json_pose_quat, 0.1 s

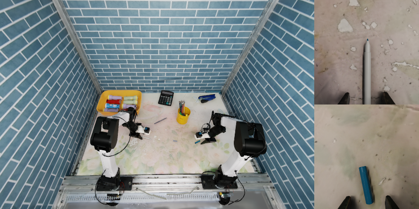R 256 -257 15, -9 48 -87, 98 22 2, 41. L 298 163 14, -14 -48 -87, -95 31 -2, 40. Camera -126 64 883, 64 -1 -77, -2 -100 0
{"right": {"position": [0.256, -0.257, 0.015], "rotation": [0.192, -0.604, -0.756, -0.166], "gripper": 0.041}, "left": {"position": [0.298, 0.163, 0.014], "rotation": [0.205, 0.566, -0.782, 0.159], "gripper": 0.040}}

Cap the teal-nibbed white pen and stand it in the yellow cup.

{"right": {"position": [0.255, -0.256, 0.009], "rotation": [0.193, -0.597, -0.762, -0.162], "gripper": 0.036}, "left": {"position": [0.297, 0.164, 0.011], "rotation": [0.201, 0.563, -0.787, 0.153], "gripper": 0.035}}
